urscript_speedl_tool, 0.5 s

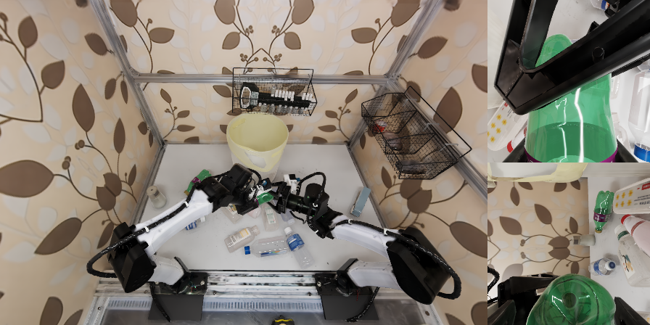R 83 668 394, -90 13 42, 12 99 -3, 81. L 32 681 375, 49 81 33, 34 17 -92, 58. Camera 883, 0 77 63, 100 0 0

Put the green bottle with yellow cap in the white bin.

speedl(in_tool([0.002, 0.001, 0.001, 0.00, 0.01, 0.00]), a=5) # right
rq_move(174) # right
speedl(in_tool([0.000, 0.000, 0.000, 0.00, 0.00, 0.00]), a=5) # left
rq_move(173) # left
